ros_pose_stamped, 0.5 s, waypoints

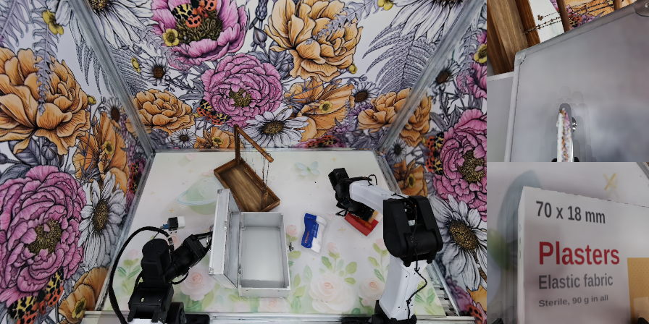R 391 -355 42, 13 -59 -79, -70 -62 35, 83. L 215 194 200, 71 -65 -27, -2 -40 92, 8. Camera -71 75 892, 64 3 -77, 2 -100 -3
right_pose: {position: {x: 0.3908, y: -0.3548, z: 0.0416}, orientation: {x: 0.884, y: -0.340, z: 0.177, w: 0.268}}
right_gripper: {position: 0.0828}
left_pose: {position: {x: 0.2152, y: 0.1940, z: 0.1999}, orientation: {x: 0.770, y: 0.203, z: 0.326, w: 0.509}}
left_gripper: {position: 0.0080}

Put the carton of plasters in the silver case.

right_pose: {position: {x: 0.3897, y: -0.3519, z: 0.0732}, orientation: {x: 0.875, y: -0.337, z: 0.232, w: 0.261}}
right_gripper: {position: 0.0840}
left_pose: {position: {x: 0.2140, y: 0.1943, z: 0.1980}, orientation: {x: 0.771, y: 0.207, z: 0.323, w: 0.508}}
left_gripper: {position: 0.0000}
